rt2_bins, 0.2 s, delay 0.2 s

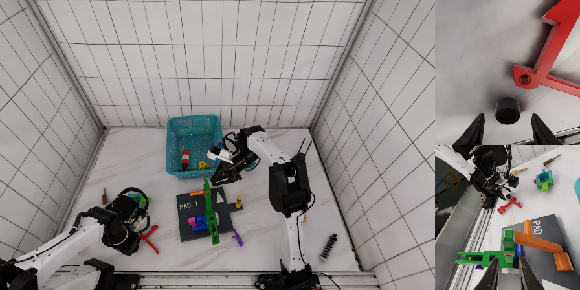R 301 -52 183, -43 79 -43, 84 19 -50, 22. L 123 258 25, -1 -2 -100, -40 -92 2, 50. Camera -123 -60 886, 65 0 -76, 0 -100 0

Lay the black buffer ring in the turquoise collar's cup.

0 128 128 128 128 128 128 196 128 128 128 128 128 128 119
